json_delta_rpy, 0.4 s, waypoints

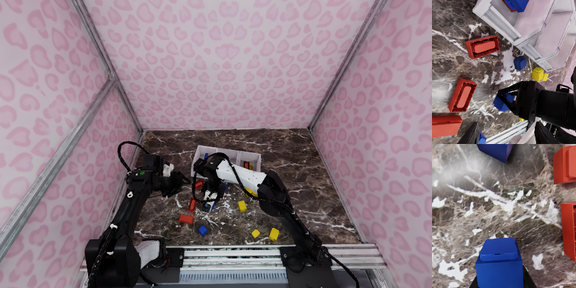R 225 85 46, -27 10 -96, 31 95 1, 31. L 251 205 158, 28 -60 -75, 28 -69 66, 53. Camera -116 58 889, 64 1 -77, -1 -100 -1

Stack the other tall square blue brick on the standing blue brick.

{"right": {"position": {"x": 7.7, "y": -9.3, "z": 36.6}, "rotation": {"roll": 8.9, "pitch": 23.5, "yaw": -22.9}, "grip": 0.00}, "left": {"position": {"x": 0.2, "y": 0.8, "z": -0.7}, "rotation": {"roll": 0.1, "pitch": 0.1, "yaw": 0.5}, "grip": 0.59}}
